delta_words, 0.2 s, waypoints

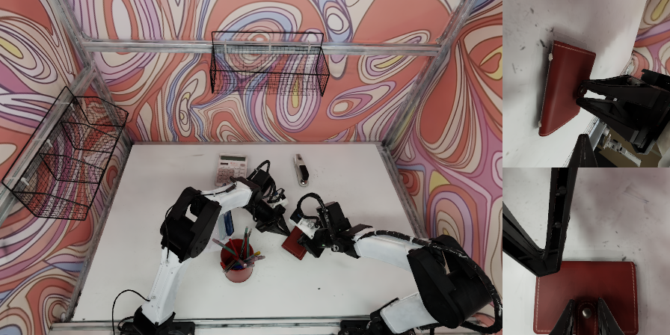R 181 858 392, -45 83 34, 60 0 80, 20. L 127 826 401, 74 55 -38, 57 -82 -9, 0. Camera 891, 1 77 63, 100 -1 0

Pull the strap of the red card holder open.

R tipaway 0 close 6 L right 4 down 15 near 6 tipnear 1 tipright 1
